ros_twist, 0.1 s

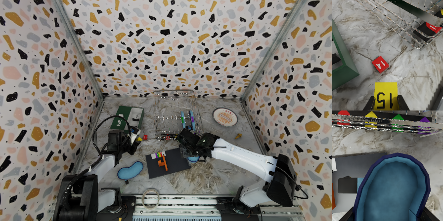R 230 -67 144, 40 3 -91, 15 -99 3, 69. L 307 228 87, 64 -47 -61, -60 -80 -2, 24. Camera -110 67 870, 64 -1 -77, 1 -100 2

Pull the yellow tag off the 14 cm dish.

right_twist: {linear: {x: 0.000, y: 0.000, z: 0.000}, angular: {x: 0.00, y: 0.00, z: 0.00}}
right_gripper: {position: 0.055}
left_twist: {linear: {x: 0.085, y: 0.038, z: -0.067}, angular: {x: -0.35, y: -0.23, z: 1.15}}
left_gripper: {position: 0.013}
